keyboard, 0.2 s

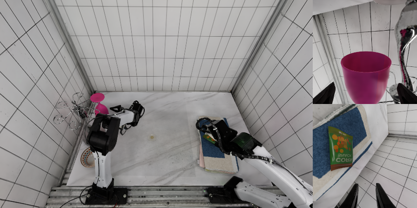R 344 660 364, 38 65 66, 32 -76 57, 27. L -293 726 529, -95 8 30, -31 -7 -95, 91. Camera 879, 0 76 65, 100 0 0

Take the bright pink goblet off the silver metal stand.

L> a16 f1 w6 q2
